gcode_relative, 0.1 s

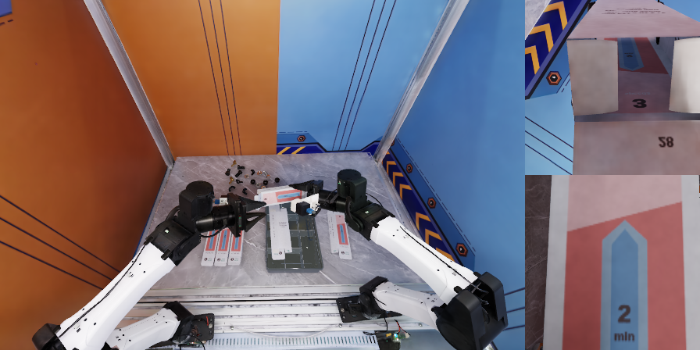R 294 -87 287, 53 81 -26, 54 -9 84, 48. L 210 20 340, 29 -91 -30, 53 -10 84, 27. Camera -123 35 847, 67 -4 -74, -10 -99 -3

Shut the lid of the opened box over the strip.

T1 G91 G1 X1.0 Y-1.2 Z0.4 A0.1 B-0.1 C-0.3 S35.9
T2 G91 G1 X5.0 Y5.8 Z-2.4 A-0.5 B0.2 C-0.8 S26.3
